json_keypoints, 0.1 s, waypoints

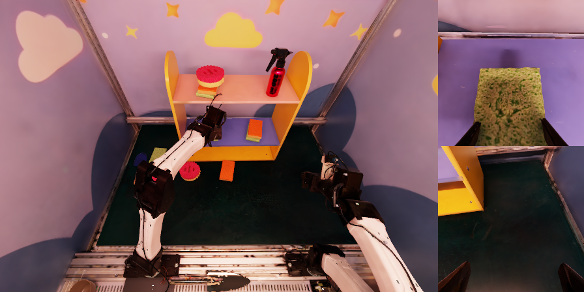R 288 -347 176, 78 -12 -62, -15 -99 0, 96. L 526 92 197, 72 0 -69, 1 -100 1, 57. Camera -54 62 799, 63 -1 -78, -1 -100 1
{"right": {"points": [194.9, -332.9, 250.4, 296.9, -289.2, 176.4, 279.4, -404.4, 176.0]}, "left": {"points": [438.5, 92.3, 279.6, 525.7, 53.6, 197.2, 525.3, 130.4, 196.6]}}

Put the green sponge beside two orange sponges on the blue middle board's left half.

{"right": {"points": [194.2, -333.3, 250.2, 296.6, -289.7, 176.6, 279.4, -405.0, 176.7]}, "left": {"points": [455.5, 92.7, 261.5, 539.6, 73.4, 176.1, 539.7, 109.9, 175.8]}}
